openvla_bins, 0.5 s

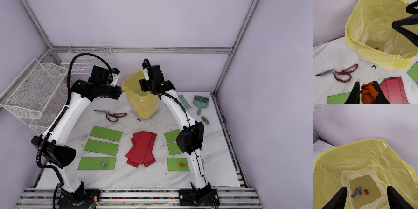R -65 -135 890, -40 -25 88, 88 -37 29, 61. L -207 -67 808, 27 -2 96, 93 27 -26, 16. Camera 905, 1 -63 -78

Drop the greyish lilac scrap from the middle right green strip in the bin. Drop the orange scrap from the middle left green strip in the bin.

159 160 88 108 134 102 171 166 96 155 158 141 129 0
